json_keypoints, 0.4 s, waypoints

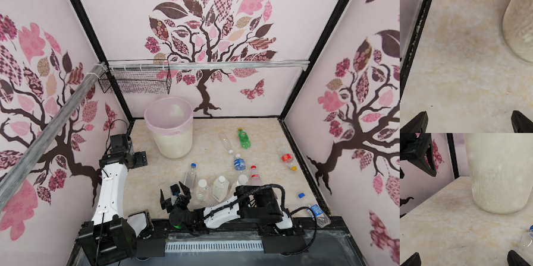R 143 188 145, 88 45 -13, 44 -89 -9, 84. L 262 371 189, 50 13 -86, 25 -97 0, 83. Camera -153 53 868, 66 0 -75, -2 -100 -1
{"right": {"points": [36.8, 134.3, 159.9, 119.9, 234.9, 149.6, 165.9, 141.9, 139.7]}, "left": {"points": [201.9, 355.7, 291.9, 274.8, 321.2, 189.1, 249.2, 421.2, 189.2]}}

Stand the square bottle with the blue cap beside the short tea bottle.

{"right": {"points": [105.8, 143.8, 222.1, 174.7, 244.8, 175.1, 212.1, 150.9, 145.9]}, "left": {"points": [201.8, 355.7, 291.7, 274.9, 320.8, 189.0, 249.1, 421.7, 189.1]}}
